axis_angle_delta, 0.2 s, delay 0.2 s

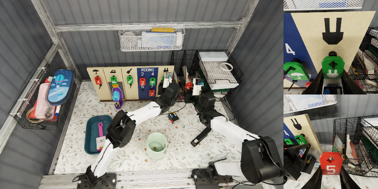R 426 -225 239, 95 18 -24, 15 -98 -15, 35. L 498 -101 234, 98 -2 -18, -3 -100 -3, 35. Camera -112 57 900, 61 -1 -79, -4 -100 -2

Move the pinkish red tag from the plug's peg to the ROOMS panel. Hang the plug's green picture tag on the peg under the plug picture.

right rotation: -0.79 -0.12 0.60 0.1; gripper: 0.0
left position: 0.3 0.0 -0.1; rotation: 0.00 -0.13 -0.99 0.1; gripper: 5.0
